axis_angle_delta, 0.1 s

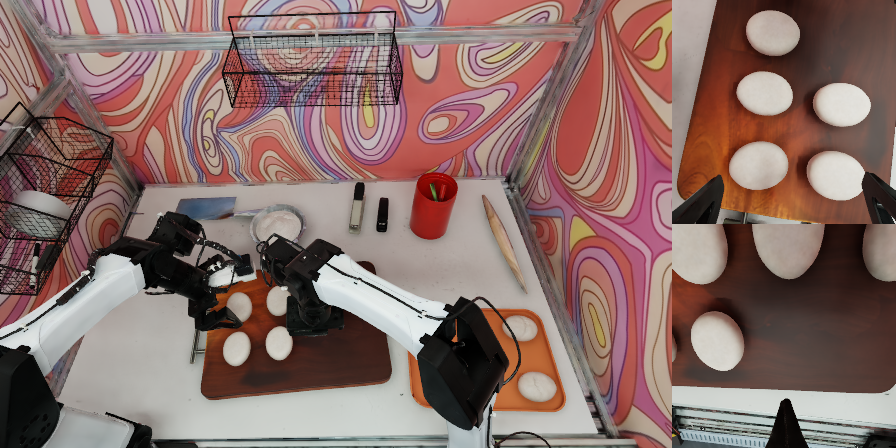R 221 -19 126, 2 7 -100, 11 -99 -7, 0. L 274 156 134, 12 -48 -87, -96 -28 2, 98. Camera -100 -99 854, 63 5 -78, 4 -100 -4

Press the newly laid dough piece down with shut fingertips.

right position: 0.3 3.9 -0.4; rotation: 0.23 -0.27 -0.93 1.5
left position: 0.8 3.0 2.1; rotation: -0.89 0.09 -0.45 6.8; gripper: 9.9
